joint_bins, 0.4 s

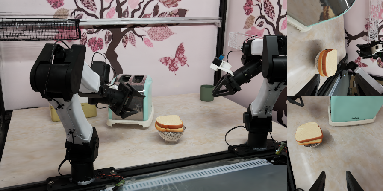R joints -25 53 43 -72 -51 -79, 180 -242 168, 41 67 -62, 85 -53 -1, 37. L joints -28 57 23 4 42 -57, 197 69 153, 25 -89 -38, -11 -41 90, 60. Camera -784 407 488, 90 -33 -28, -34 -94 0

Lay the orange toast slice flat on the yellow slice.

128 128 128 128 128 128 101 128 128 128 127 128 128 162
